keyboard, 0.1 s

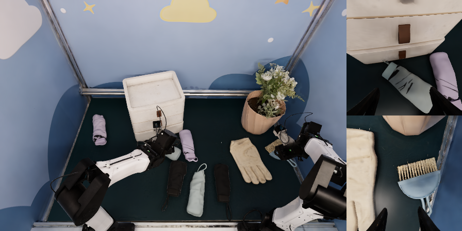R 524 795 442, 2 92 40, 95 -14 28, 45. L -47 766 473, 1 66 75, 99 -9 8, 75. Camera 885, 1 77 64, 100 -1 0

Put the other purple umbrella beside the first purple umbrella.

R> d8 s3 k2 q1 l1 x1 L> d14 f3 w1 k2
